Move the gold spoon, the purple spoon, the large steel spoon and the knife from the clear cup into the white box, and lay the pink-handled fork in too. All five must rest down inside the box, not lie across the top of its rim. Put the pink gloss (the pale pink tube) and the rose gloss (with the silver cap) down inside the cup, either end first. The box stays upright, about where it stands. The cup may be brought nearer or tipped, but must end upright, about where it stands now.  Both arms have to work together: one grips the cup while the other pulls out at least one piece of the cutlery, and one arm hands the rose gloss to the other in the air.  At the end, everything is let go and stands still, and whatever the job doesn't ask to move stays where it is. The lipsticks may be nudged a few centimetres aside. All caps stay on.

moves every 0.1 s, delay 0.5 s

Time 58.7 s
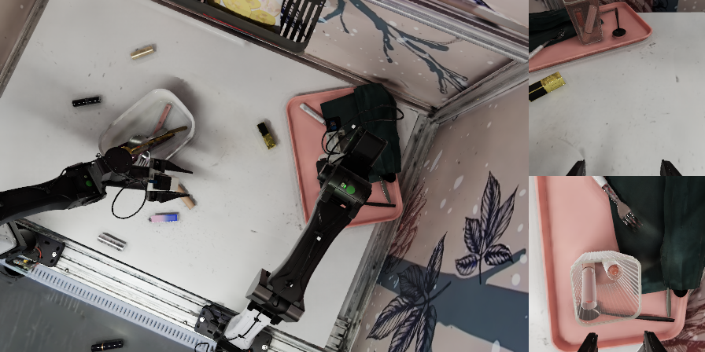C585 R540732282513595528597482518029 L452759271592539495490510401050

hold
hold
hold
hold
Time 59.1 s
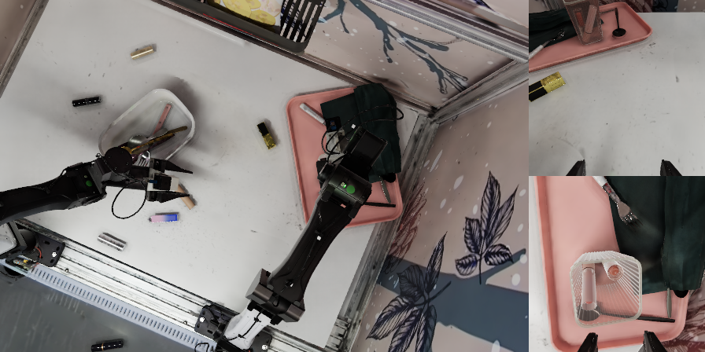C585 R540733282513595528597482518029 L452759271592539495490510401050

hold
hold
hold
hold
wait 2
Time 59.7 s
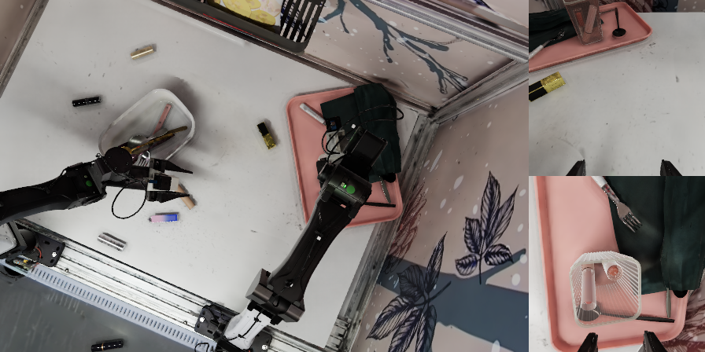C585 R540732282513595528597482518029 L452759271592539495490510401050

done
